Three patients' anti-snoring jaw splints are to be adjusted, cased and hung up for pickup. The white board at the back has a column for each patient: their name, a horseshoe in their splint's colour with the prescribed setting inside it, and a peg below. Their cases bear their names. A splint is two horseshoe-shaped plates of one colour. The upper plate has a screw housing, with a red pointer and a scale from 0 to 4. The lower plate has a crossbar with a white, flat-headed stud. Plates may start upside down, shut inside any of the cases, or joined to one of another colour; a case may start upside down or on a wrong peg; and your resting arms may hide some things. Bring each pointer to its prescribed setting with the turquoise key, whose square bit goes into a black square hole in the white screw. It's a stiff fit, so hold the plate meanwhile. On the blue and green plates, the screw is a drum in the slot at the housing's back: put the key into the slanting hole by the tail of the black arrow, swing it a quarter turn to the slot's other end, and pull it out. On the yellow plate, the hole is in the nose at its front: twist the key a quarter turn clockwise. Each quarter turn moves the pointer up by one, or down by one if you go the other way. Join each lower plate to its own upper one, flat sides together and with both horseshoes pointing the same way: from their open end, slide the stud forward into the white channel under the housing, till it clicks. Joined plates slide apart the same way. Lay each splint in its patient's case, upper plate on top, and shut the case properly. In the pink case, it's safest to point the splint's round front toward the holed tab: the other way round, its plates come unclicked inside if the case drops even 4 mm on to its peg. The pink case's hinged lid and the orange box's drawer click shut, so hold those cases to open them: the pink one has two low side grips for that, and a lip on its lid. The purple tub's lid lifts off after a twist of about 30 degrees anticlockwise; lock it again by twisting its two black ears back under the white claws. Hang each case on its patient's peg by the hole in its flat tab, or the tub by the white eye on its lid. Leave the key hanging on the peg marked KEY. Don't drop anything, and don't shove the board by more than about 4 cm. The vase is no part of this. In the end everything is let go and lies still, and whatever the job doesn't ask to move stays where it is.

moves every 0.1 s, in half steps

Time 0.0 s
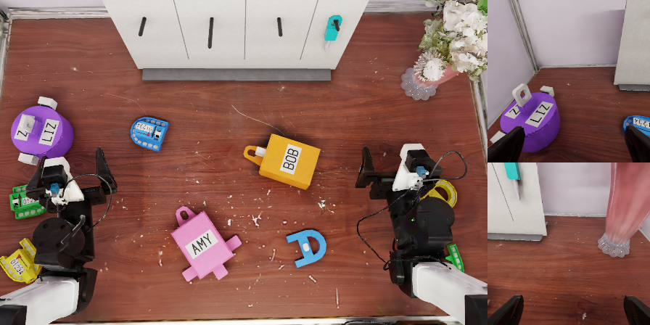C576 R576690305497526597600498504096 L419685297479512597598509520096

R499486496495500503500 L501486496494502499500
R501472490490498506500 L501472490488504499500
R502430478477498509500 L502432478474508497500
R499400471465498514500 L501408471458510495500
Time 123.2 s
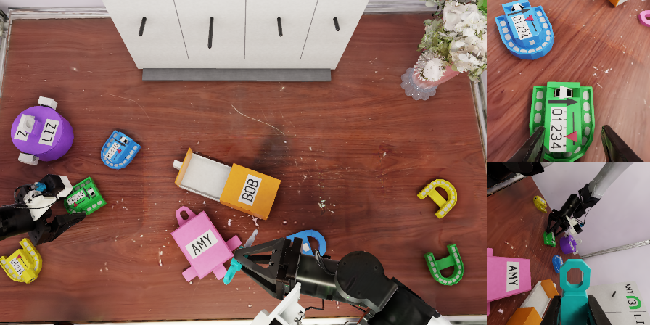C576 R500660248404519520491410543022 L414708277561571534556491418053

L446426486499492506500
L453412482477472509508
L466406479456456509508
L468424463438432509505
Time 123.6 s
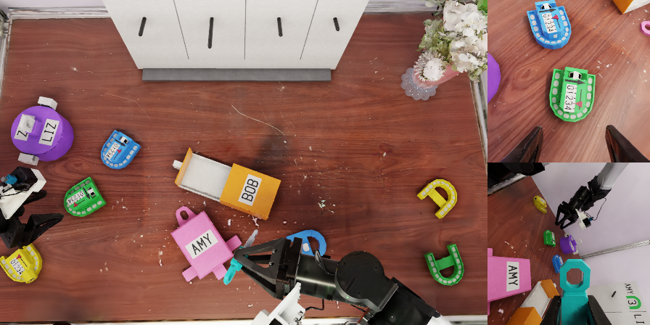C576 R500660248404519520491410543022 L406697275553577534568484429061

L461446449425412510500
L454474430421398511500
L443486424421388517500
L433488421430382523500
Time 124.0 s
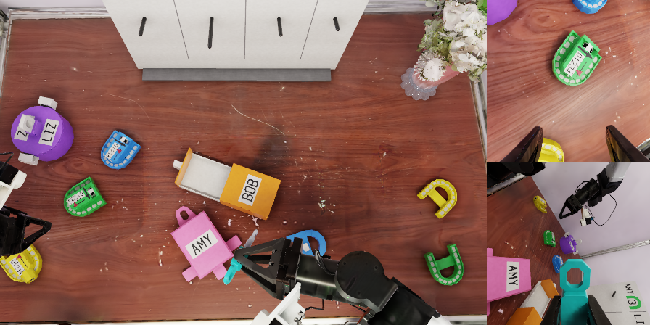C576 R500660248404519520491410543022 L401693265538590520592467477061

L428488420436378531500
L426490419446374536500
L428494420453374540500
L437510430464392536500
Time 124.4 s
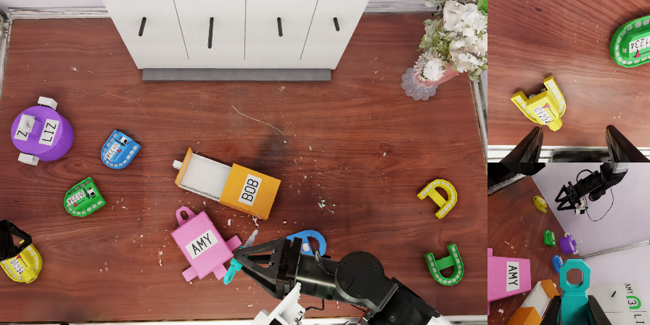C576 R500660248404519520491410543022 L393693252516598507590483539061

L444520444473410534500
L456524468485440527500
L463522491496464524500
L468508504503480519500
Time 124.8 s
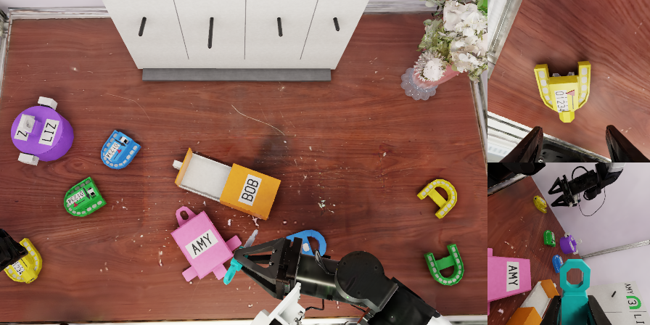C576 R500660248404519520491410543022 L391697246508600498577495564061

L471500509506490518500
L472494512506494516500
L475494510507496514500
L479492509507498512500
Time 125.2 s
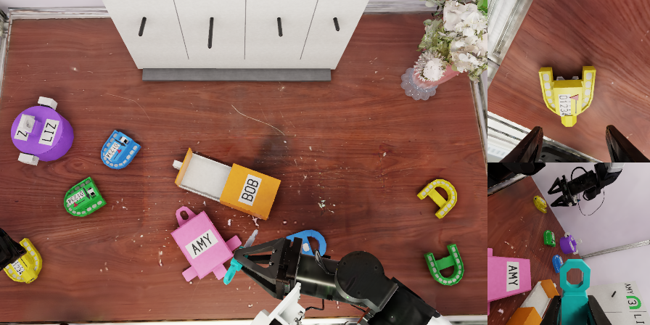C576 R500660248404519520491410543022 L389698246506600498574497567061

L479492509505498512500
L482492506505498512500
L486494505504500507500
L491496502
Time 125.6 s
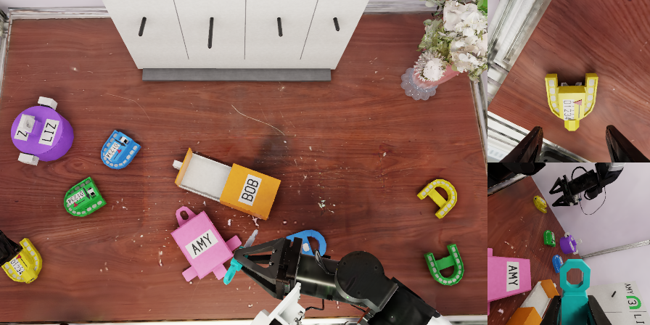C576 R500660248404519520491410543022 L387697247501600501574499568061

hold
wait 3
L502504499
L504506499
L505514497500500502500
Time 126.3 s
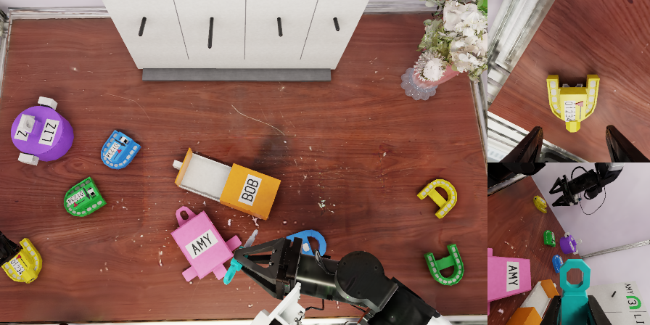C576 R500660248404519520491410543022 L387698247501600501574499568061

L505522495
L505532495
L502536499501502504500
L501526502
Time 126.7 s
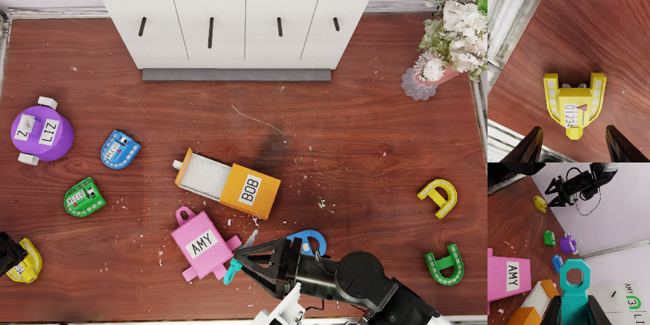C576 R500660248404519520491410543022 L388703244501600500574500568061

L497524505
L494522507
L497524505
L499518504
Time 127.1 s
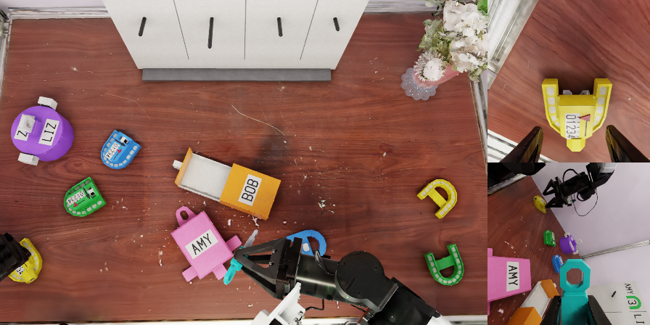C576 R500660248404520520491410543022 L388705245499600501574500568061

L499518506
L499520504
L501524502
L504524501
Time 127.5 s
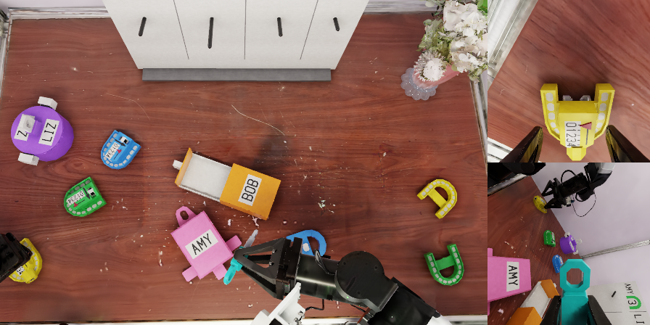C576 R500660248404520520491410543022 L388708245498600502574500568061

L502520500
L501516502
L502514500
L504512501
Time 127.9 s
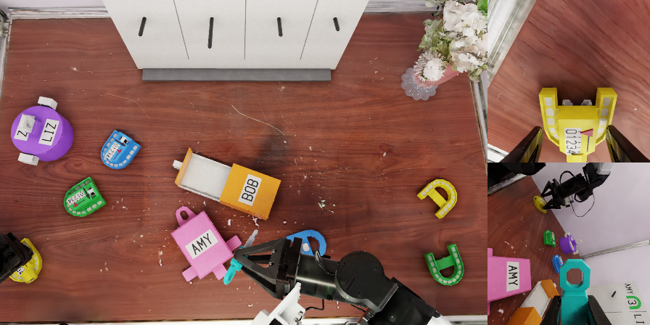C576 R500660248404520520491410543022 L387709245498600502574500568061

L504510499
L504510499
L504510499
L504510499497500497460
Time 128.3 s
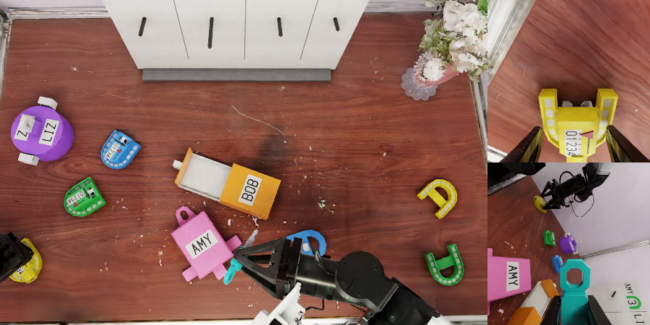C576 R500660248404520520491410543022 L387709245498600502574500568052

L504508499497500497460
L504504501499500498460
L504502501498500500467
L504502501498500500467
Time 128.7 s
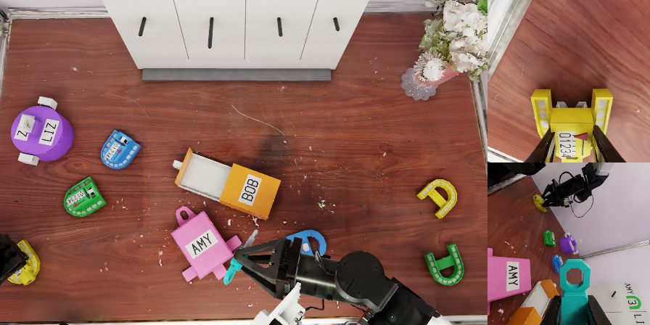C576 R500660248404520520491410543022 L387710245498600501574501568033

L504502501499500498467
hold
L504502501
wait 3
L504502501
L504502501
hold
L504494501
L504486501
L502466500499510498490
L502444500499520498490
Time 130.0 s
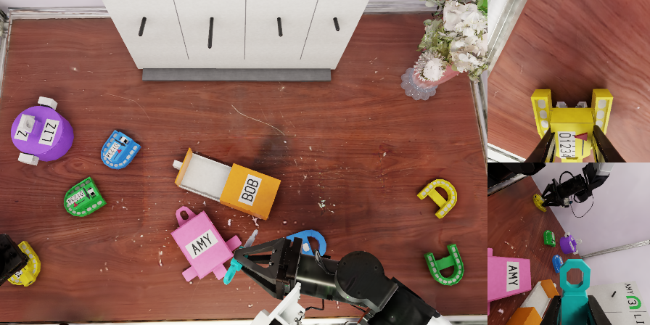C576 R500660248404520520491410543022 L388709245499600500575501567033

L497440503500552498490
L495444505502582499490
L498460500502612499490
L498470500502628499490
